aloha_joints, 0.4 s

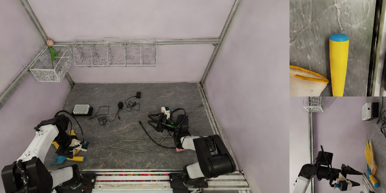R joints 12 83 19 64 -58 91, 279 -101 185, 35 94 0, -2 0 -100, 61. L joints 14 69 47 -78 0 105, 127 335 91, -18 -4 -98, -98 3 18, 48. Camera -121 -73 878, 64 0 -77, 0 -100 -1
[0.246, 1.204, 0.812, -1.357, 0.000, 1.838, 0.52, 0.206, 1.457, 0.335, 1.112, -1.012, 1.588, 0.66]

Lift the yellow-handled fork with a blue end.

[0.210, 1.215, 0.613, -1.144, -0.007, 1.815, 0.52, 0.206, 1.457, 0.335, 1.112, -1.012, 1.588, 0.66]
